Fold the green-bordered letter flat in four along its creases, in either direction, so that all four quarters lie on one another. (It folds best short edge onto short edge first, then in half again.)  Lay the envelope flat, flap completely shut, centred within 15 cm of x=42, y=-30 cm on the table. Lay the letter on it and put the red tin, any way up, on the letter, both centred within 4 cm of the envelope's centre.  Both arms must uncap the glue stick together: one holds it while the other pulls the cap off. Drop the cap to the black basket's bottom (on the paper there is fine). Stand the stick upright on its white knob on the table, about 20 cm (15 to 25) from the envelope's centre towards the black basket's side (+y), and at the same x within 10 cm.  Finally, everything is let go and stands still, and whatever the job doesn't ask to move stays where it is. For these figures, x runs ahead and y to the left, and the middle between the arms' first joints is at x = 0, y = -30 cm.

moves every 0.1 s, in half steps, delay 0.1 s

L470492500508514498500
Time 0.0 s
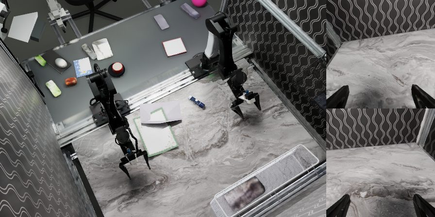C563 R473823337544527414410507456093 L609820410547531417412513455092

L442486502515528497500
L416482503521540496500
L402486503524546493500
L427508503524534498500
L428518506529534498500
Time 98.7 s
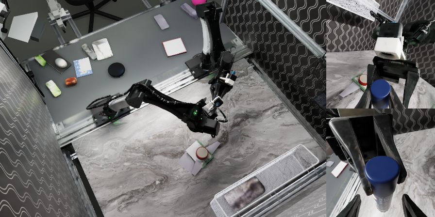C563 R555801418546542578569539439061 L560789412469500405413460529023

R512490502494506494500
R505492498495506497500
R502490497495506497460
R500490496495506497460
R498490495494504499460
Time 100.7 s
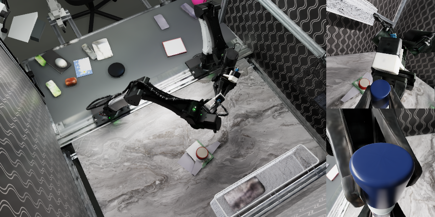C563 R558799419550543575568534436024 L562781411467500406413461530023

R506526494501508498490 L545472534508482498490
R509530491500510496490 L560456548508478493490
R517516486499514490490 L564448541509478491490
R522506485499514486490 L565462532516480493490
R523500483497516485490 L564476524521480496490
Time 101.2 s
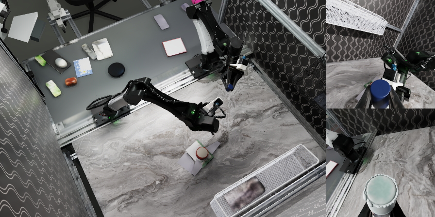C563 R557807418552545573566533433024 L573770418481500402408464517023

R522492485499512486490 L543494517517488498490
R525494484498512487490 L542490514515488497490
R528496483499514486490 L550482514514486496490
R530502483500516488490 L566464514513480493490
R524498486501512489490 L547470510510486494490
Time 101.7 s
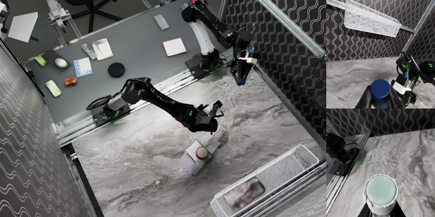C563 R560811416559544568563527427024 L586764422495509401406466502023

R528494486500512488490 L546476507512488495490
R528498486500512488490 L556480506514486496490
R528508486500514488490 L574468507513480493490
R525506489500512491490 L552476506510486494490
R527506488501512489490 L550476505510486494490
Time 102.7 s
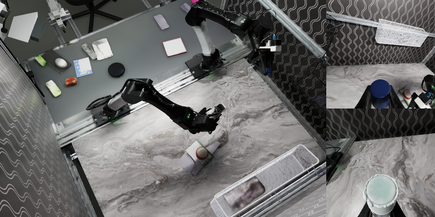C563 R567813411572540557555516418024 L609749423517517403406474478023

R533538493502512492490 L584466501511474492490
R527538497503510495490 L565478502510480494490
R527540497503510495490 L565484502511480492490
R528536495503512495490 L572482502513478493490
R533538493502514492490 L588474499512474491490
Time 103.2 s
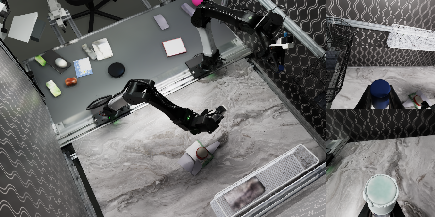C563 R571816409577538551551512415024 L621743423529521407408479467023

R527536497503510495490 L568484501510478494490
R527538497503512495490 L569488500510478494490
R528536495502512492490 L574488498510476494490
R532540493503514490490 L593480493512472491490
R525536496504510493490 L573490500510478494490
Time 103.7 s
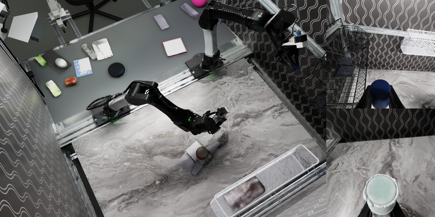C563 R575820407581537546546508412024 L635738421541524412412485455023

R523538497502510492490 L575498496510476494490
R522536498502512492490 L579500494511476492490
R522538498501512489490 L587496487512474491490
R518536501502510492490 L572500490508478493490
R516532500502510492490 L559510489510480494490
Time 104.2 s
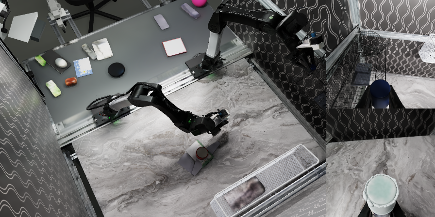C563 R577825406585535540541504409024 L650736418553527420418491443023

R517526498503510490490 L549514491507482495490
R516524500503510490490 L546508487507484492490
R515526502504508493490 L540510486506486494490
R512526502506506494490 L536504486504488493490
R510522503506506494490 L532498488502490492490
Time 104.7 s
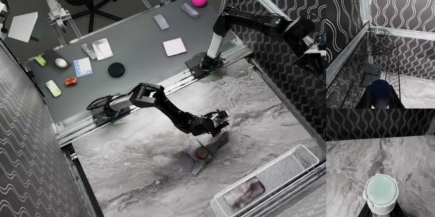C563 R579828405587533536537501407024 L658740416560531426424494435023

R510520503506506494490 L528494491500492491490
R509520505506504494490 L526492490500492491490
R509522505506504494490 L526492487500492491490
R509524505506504497490 L526490487500492491490
R506522506506504497490 L520488488499494490490
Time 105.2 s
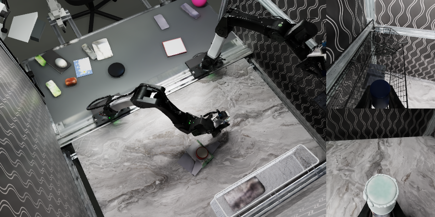C563 R580829405589532534536499407024 L662742415563532429427496432023

R506518506506502497490 L516488493499496490490
R506516506506502497490 L513486493498498492490
R505516507506502497490 L510488494498498492490
R505518507506502497490 L510488494499498493490
R503516506506502497490 L510490494499498493490
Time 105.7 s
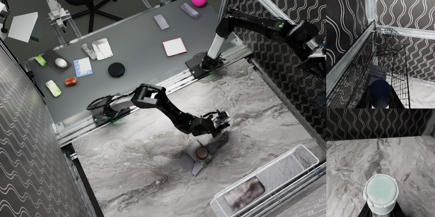C563 R580830405589531533535500406024 L663742415565531430427497431023

R503506504 L508492493498498495490
R503494499 L506494494
R504488497 L502494497
R503490499
R501496498
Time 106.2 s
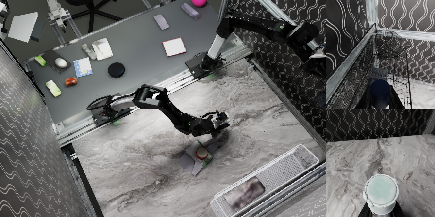C563 R581832405590529533534502406024 L664741414566529431428499431023

hold
hold
hold
hold
R497512496 L500502500500500500519
R494526494 L500502500500500500519
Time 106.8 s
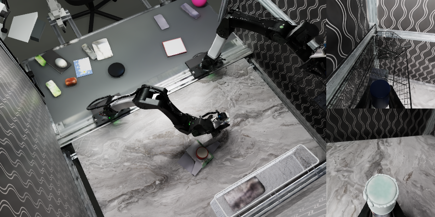C563 R581832405590529533534502406024 L664741414566529431428499431025

R494536494 L500502500500500500532
R493548496 L500502500500500500520
R495544497 L500502500500500500510
R497532498
R497516498 L476494519
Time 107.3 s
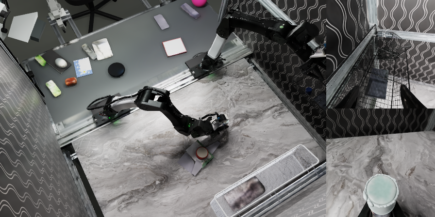C563 R580837406590530533534502406024 L664740414566528431428499431060

R499508497 L454486536
R499506497 L447484541
R497506498500498500514 L429474550
R497506498499498502505 L420476554
R497506498 L428494547
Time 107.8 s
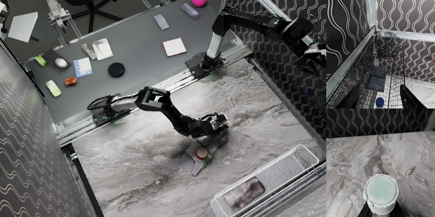C563 R581838406590529533534502406028 L657738419567527431428499431060

R497504498499498502508 L427504544
R497500498499498502511 L425514545503500506500
R497500498499498502506 L433522538505500507500
R497498498499498502523 L428518542505500507500
R497496498499498502523 L423516544503498506500
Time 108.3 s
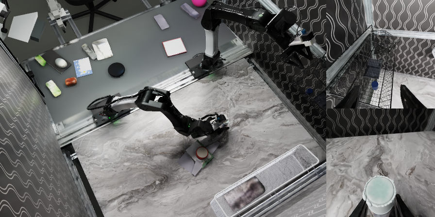C563 R581838406590529533534502406044 L644735426566525430427500431060

R497496498499498502512 L432524540505498507500
R476486489 L457522528505498507500
R455478482 L483522518504496509500
R457476483 L497530510506496510500
R459452479498498495500 L499532506506498510500
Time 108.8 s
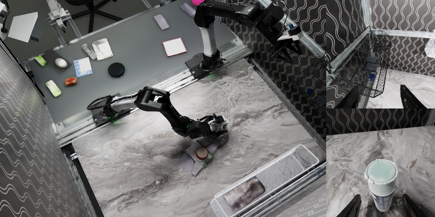C563 R577841405589532533533504406061 L634734431567524429427501432060

R466438483496496491500 L497530505504498509500
R463440488496494491500 L497530505504498509500
R475446491496494491500 L497522505504498509500
R479452493496494491500 L494508506
R478458495495494493500 L495498504
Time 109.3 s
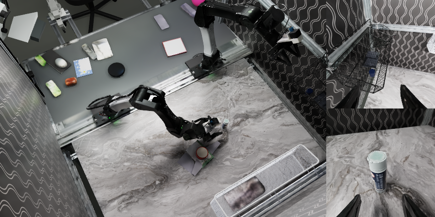C563 R570837401589532532532505405061 L634738431566529431428500431060

R477460496497494494500 L496492503
R479456493496494491500 L496490503
R482456492496494491500 L496490503
R481458494497494494500 L497490501
R480458495497494494500 L500492500
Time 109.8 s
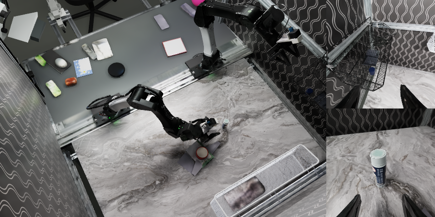C563 R567835400589532532532504405061 L634739431566530431428499431060

R483460497497494494500 L501494498
R487466499497494494500 L501494498
R493472501498496495500 L501494498
R493474501497496496500 L501494498
R495474502497496496500 L501496498
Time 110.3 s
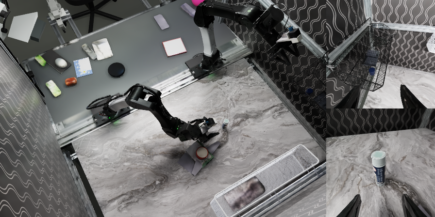C563 R565834399589531532533504406061 L634738432566529431428499431060

R495472502497496494500
R495476502497496496500
R496486500
R498496499
R497506501
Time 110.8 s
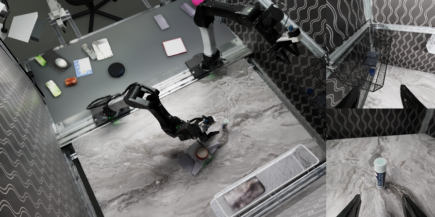C563 R565829399590529533534501406061 L634737432566529431428499431060

R499508502
R500506500
R500504500
hold
hold
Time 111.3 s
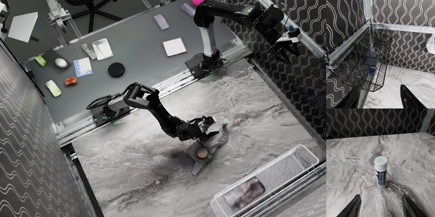C563 R564830399589530534535502406061 L634737431566529431428499431060

hold
hold
hold
hold
hold
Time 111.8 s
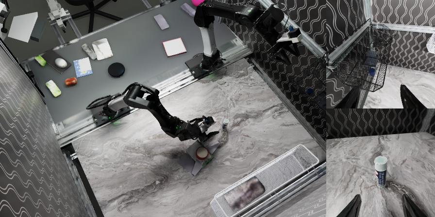C563 R564830399589530534535502406061 L634738431566529431428499431060

hold
hold
hold
hold
hold
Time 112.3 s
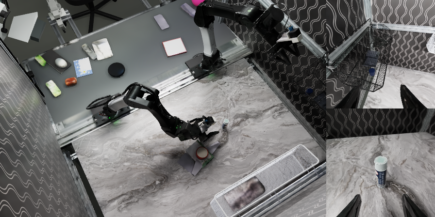C563 R564830399589530534535502406061 L634738431566529431428499431060

hold
hold
hold
hold
hold
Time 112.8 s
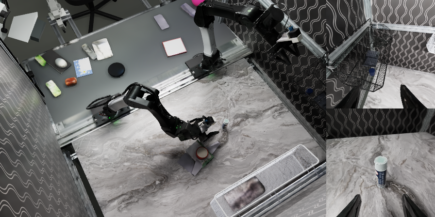C563 R564830399589530534535502406061 L634738431566529431428499431060

done
